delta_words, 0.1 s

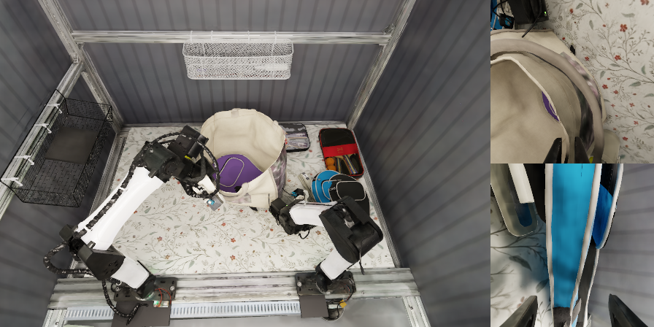R 307 900 404, 81 40 44, 43 -90 2, 63. L -94 683 401, 41 88 23, -73 47 -49, 9. Camera 970, 1 82 57, 100 -1 0

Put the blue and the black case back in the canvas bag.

R right 0 tipaway 0 open 2 L right 0 close 9
